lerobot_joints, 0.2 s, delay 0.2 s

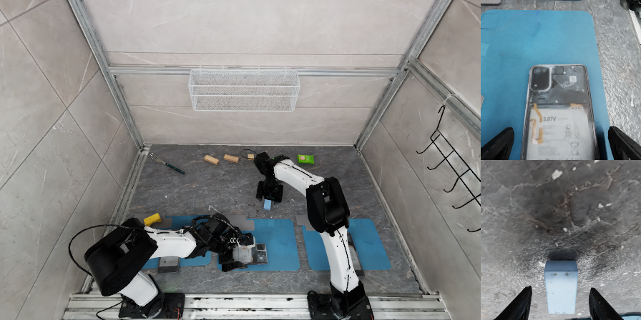R joints 29 130 104 -63 0 39, 389 -97 26, 0 1 -100, -20 -98 -1, 57. L joints -47 88 28 7 29 33, 166 12 26, 1 -72 -69, -100 -2 1, 92. Camera -133 31 891, 66 -1 -75, 1 -100 1
{"right_j1.pos": 28.5, "right_j2.pos": 129.8, "right_j3.pos": 104.0, "right_j4.pos": -63.5, "right_j5.pos": -0.2, "right_j6.pos": 39.4, "right_grip.pos": 61, "left_j1.pos": -46.5, "left_j2.pos": 88.4, "left_j3.pos": 28.3, "left_j4.pos": 6.8, "left_j5.pos": 29.0, "left_j6.pos": 33.4, "left_grip.pos": 100}

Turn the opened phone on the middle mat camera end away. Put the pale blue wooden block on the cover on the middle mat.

{"right_j1.pos": 28.5, "right_j2.pos": 129.6, "right_j3.pos": 101.9, "right_j4.pos": -61.8, "right_j5.pos": 0.0, "right_j6.pos": 39.0, "right_grip.pos": 61, "left_j1.pos": -46.7, "left_j2.pos": 89.9, "left_j3.pos": 28.4, "left_j4.pos": 7.4, "left_j5.pos": 27.4, "left_j6.pos": 33.1, "left_grip.pos": 100}
